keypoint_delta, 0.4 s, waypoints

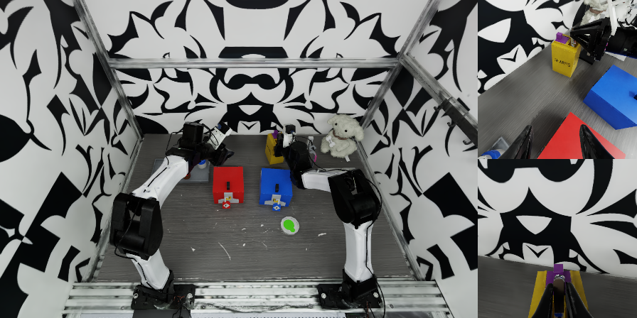R 191 723 715, -21 9 97, 98 1 21, 11. L -38 671 588, 64 53 55, 65 0 -76, 46. Camera 892, 1 78 63, 100 -1 0

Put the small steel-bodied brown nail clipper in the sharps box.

R501505499505502501495502499 L500500500497500503503500497
